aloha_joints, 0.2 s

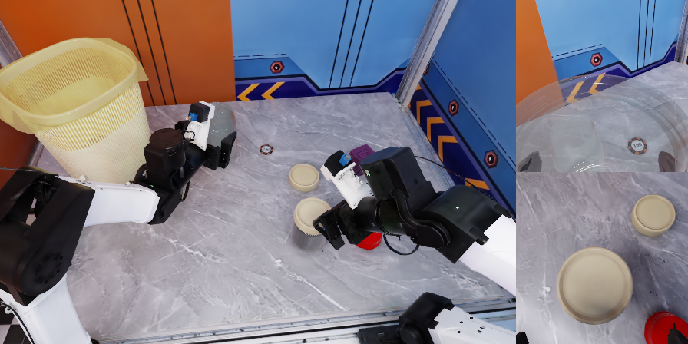R joints 31 49 45 -47 0 0, 212 -177 172, 55 32 -77, 51 -86 0, 93. L joints -28 106 51 48 3 5, 453 45 181, 84 -53 -10, -54 -84 -8, 83. Camera -108 13 714, 62 -7 -78, -11 -99 1
[-0.492, 1.844, 0.895, 0.846, 0.061, 0.083, 0.89, 0.546, 0.854, 0.785, -0.817, -0.007, -0.006, 0.99]

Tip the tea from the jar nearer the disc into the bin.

[-0.581, 2.020, 0.828, 1.134, 0.020, 0.010, 0.46, 0.546, 0.854, 0.785, -0.817, -0.009, -0.006, 1.00]
